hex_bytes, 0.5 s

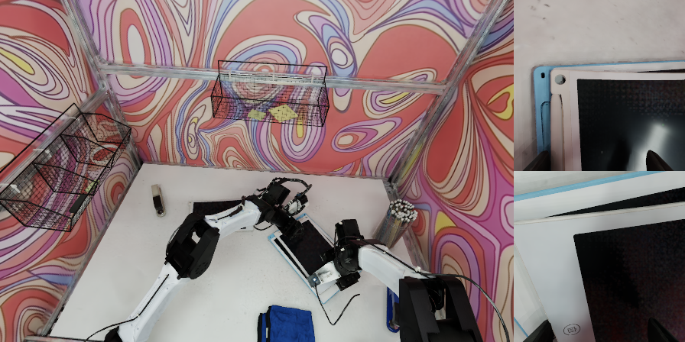R 261 828 358, -7 98 21, -42 -22 88, 69. L 159 826 523, 67 73 11, 44 -27 -86, 68. Camera 856, 1 71 70, 100 -2 0

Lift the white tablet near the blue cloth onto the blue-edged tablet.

82876966F84E8067FE3DF92C7B56CA81780C811424
